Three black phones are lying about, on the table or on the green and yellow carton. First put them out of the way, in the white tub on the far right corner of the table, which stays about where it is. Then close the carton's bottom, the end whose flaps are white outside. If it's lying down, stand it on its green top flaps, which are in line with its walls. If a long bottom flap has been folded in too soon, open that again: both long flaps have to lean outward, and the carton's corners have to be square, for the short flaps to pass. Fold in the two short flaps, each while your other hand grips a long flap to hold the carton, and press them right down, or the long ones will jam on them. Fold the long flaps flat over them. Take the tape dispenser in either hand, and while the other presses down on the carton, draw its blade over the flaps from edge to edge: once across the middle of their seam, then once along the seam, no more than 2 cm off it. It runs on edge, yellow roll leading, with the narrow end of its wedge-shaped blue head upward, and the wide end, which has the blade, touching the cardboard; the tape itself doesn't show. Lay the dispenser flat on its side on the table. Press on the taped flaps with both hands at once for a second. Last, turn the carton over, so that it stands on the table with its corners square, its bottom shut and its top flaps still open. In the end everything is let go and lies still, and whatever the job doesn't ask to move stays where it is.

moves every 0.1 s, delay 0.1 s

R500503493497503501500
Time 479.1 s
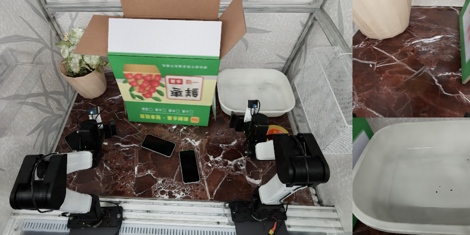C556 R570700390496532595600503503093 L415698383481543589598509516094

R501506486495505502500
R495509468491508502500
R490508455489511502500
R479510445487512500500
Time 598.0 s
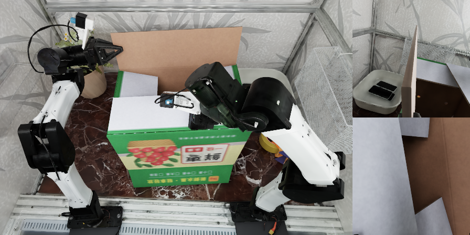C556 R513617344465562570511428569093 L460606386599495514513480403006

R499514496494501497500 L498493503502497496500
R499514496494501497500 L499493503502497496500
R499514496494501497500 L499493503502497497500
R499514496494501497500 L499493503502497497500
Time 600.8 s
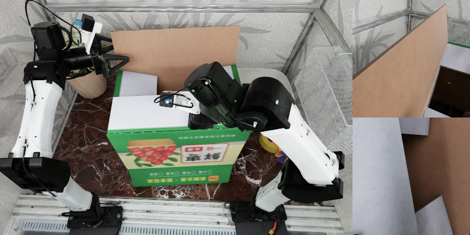C556 R513617344466562571511428569093 L462606382588520543545498411093

R499514495494500497500 L522515436488514518500
R499514495494500497500 L524518442483510514500
R499514495494500497500 L527519447477503507500
R499514495494500497500 L530517451473498502500
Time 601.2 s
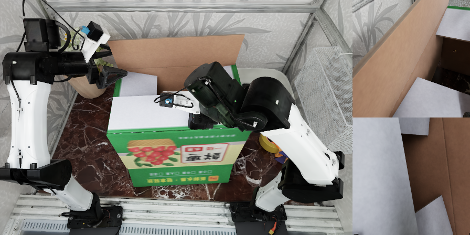C556 R513617344466562571511428569093 L462608371576544548548513413093

R499514495494500497500 L534517451472494494500
R499514495494500497500 L536516450473492488500
R499514495494500497500 L537523450474495484500
R499514495494500497500 L537525456475499483500
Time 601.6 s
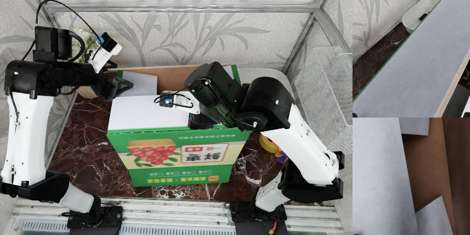C556 R513617344466562571511428569093 L465614363561558553562506422093

R499514495494500497500 L533525465477504484500
R499514495494500497500 L531523471478509486500
R499514495494500497500 L530518475481512487500
R499514495494500497500 L530513475484514487500
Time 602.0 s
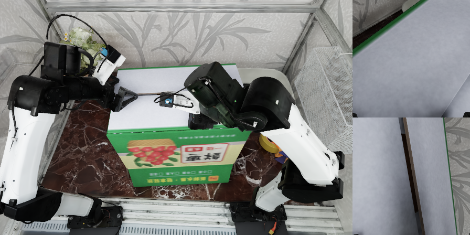C556 R513617344466562571511428569093 L466620358557562553570496429093

R499514495494500497500 L530510475485515487500
R499514495494500497500 L529509475486515487500
R499514495494500497500 L529507475487515487500
R499514495494500497500 L530507475487515487500
